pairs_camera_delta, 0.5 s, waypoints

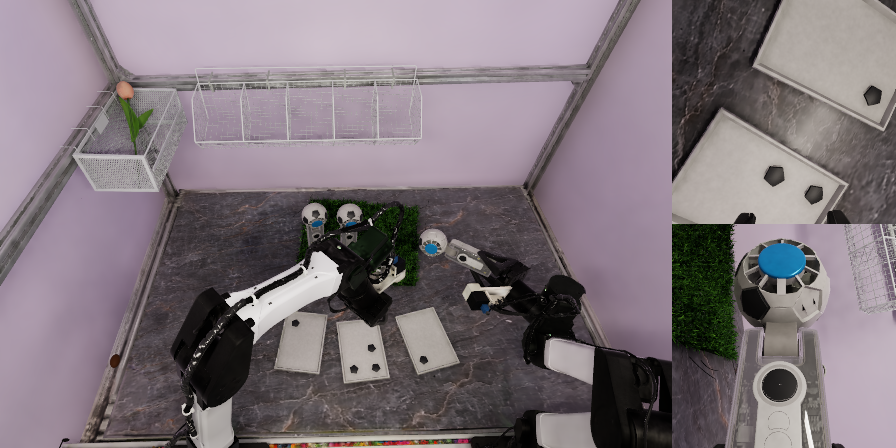R 324 89 856, -55 -58 61, 16 -78 -60, 47. L 88 199 823, 38 59 71, 63 39 -67, 33. Camera 878, -1 -64 -77

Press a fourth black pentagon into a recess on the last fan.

R: position x=+6 y=+5 z=-7 rotation rx=+10.1 ry=+17.8 rz=-6.1 grip=-45 | L: position x=-4 y=+56 z=+32 rotation rx=+0.6 ry=-13.7 rz=+6.3 grip=-1
